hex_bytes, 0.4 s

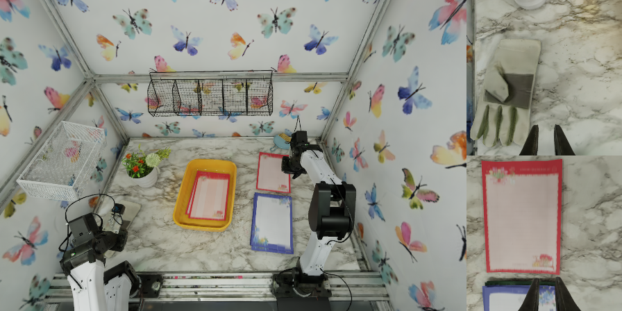R 248 773 548, 1 94 35, 99 4 -13, 19. L -418 775 272, -7 82 56, 97 18 -14, 19. Camera 901, -1 77 63, 100 1 0

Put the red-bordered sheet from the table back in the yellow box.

7FA7F9807800800800C8D7027697E788784B8ABC8C
